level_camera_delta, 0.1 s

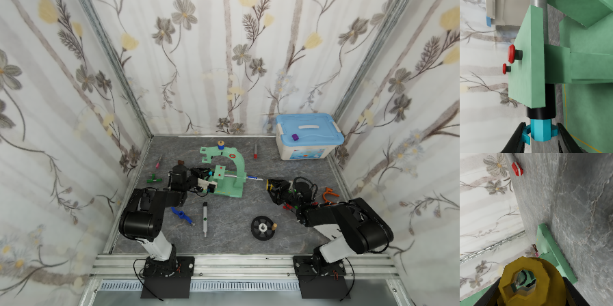R 198 813 456, -60 35 73, -3 89 -45, 53. L -109 793 517, 65 35 68, -9 92 -38, 30. Camera 897, 0 78 63, 100 0 0

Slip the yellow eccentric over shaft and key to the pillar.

R489480503510499504486 L502500499500501500487
